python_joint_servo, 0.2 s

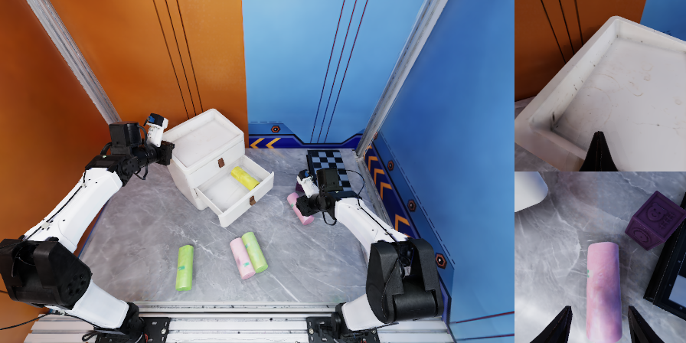R joints 6 90 59 -26 -11 -16, 381 -236 97, 50 24 -83, 42 -91 -2, 54. L joints -4 96 88 -24 13 9, 493 233 281, 82 -28 -49, -33 -94 -1, 0. Camera -58 -63 795, 65 0 -76, 0 -100 -1
right.servo_j([0.103, 1.579, 1.021, -0.449, -0.198, -0.274])
right.gripper.move(0.054)
left.servo_j([-0.061, 1.669, 1.539, -0.415, 0.235, 0.165])
left.gripper.move(0.000)

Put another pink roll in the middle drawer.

right.servo_j([0.099, 1.577, 1.017, -0.460, -0.190, -0.278])
left.servo_j([-0.063, 1.680, 1.534, -0.458, 0.223, 0.163])
